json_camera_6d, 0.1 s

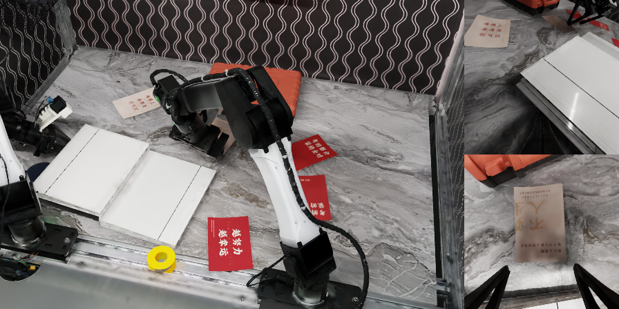R -71 -25 1317, 18 33 93, 87 39 -31, 93. L -413 -22 1338, 81 29 51, 33 49 -80, 0. Camera 938, 0 -72 -70
{"right": {"position": [-0.071, -0.025, 1.317], "rotation": [0.462, -0.860, 0.216, 0.868, 0.388, -0.311], "gripper": 0.093}, "left": {"position": [-0.413, -0.022, 1.338], "rotation": [0.482, -0.822, -0.304, 0.333, 0.493, -0.804], "gripper": 0.000}}

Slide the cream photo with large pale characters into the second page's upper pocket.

{"right": {"position": [-0.069, -0.024, 1.317], "rotation": [0.455, -0.864, 0.215, 0.869, 0.378, -0.320], "gripper": 0.094}, "left": {"position": [-0.413, -0.022, 1.338], "rotation": [0.483, -0.821, -0.306, 0.332, 0.494, -0.803], "gripper": 0.000}}
